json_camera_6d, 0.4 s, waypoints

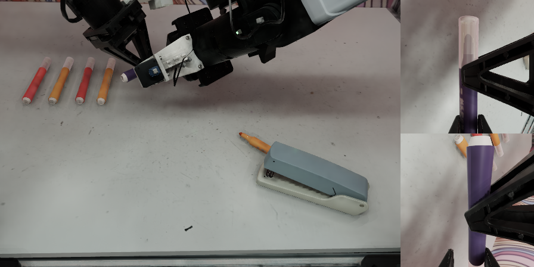R -42 -122 561, -57 4 82, -40 -88 -24, 31. L -88 -112 542, 54 66 53, 60 15 -79, 14. Camera 411, 3 -70 -71
{"right": {"position": [-0.042, -0.122, 0.561], "rotation": [-0.716, 0.465, -0.521, -0.402, -0.884, -0.237], "gripper": 0.031}, "left": {"position": [-0.088, -0.112, 0.542], "rotation": [0.597, -0.739, 0.312, 0.596, 0.148, -0.789], "gripper": 0.014}}

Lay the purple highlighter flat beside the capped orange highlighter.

{"right": {"position": [0.014, -0.142, 0.566], "rotation": [-0.789, 0.422, -0.447, -0.386, -0.906, -0.173], "gripper": 0.033}, "left": {"position": [-0.099, -0.107, 0.554], "rotation": [0.489, -0.786, 0.379, 0.736, 0.138, -0.663], "gripper": 0.000}}
